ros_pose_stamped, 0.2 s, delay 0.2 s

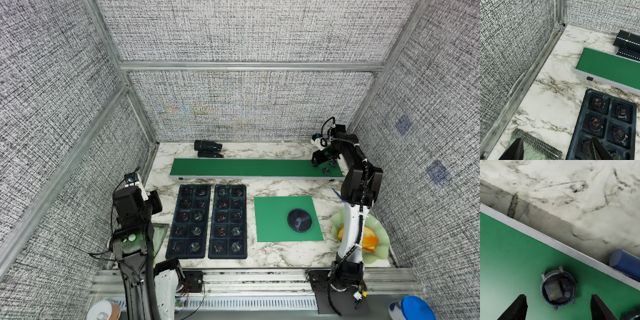R 547 -352 78, 36 17 -92, 42 -91 -1, 52. L 220 393 267, 78 32 -54, 38 -93 0, 52. Camera -131 69 885, 64 -1 -77, -1 -100 1
right_pose: {position: {x: 0.5473, y: -0.3517, z: 0.0777}, orientation: {x: -0.956, y: -0.212, z: -0.198, w: 0.047}}
right_gripper: {position: 0.0522}
left_pose: {position: {x: 0.2196, y: 0.3928, z: 0.2672}, orientation: {x: -0.862, y: -0.168, z: -0.469, w: 0.093}}
left_gripper: {position: 0.0520}

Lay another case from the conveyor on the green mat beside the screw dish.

right_pose: {position: {x: 0.5454, y: -0.3516, z: 0.0719}, orientation: {x: -0.957, y: -0.212, z: -0.191, w: 0.047}}
right_gripper: {position: 0.0524}
left_pose: {position: {x: 0.2197, y: 0.3929, z: 0.2670}, orientation: {x: -0.862, y: -0.168, z: -0.469, w: 0.093}}
left_gripper: {position: 0.0523}
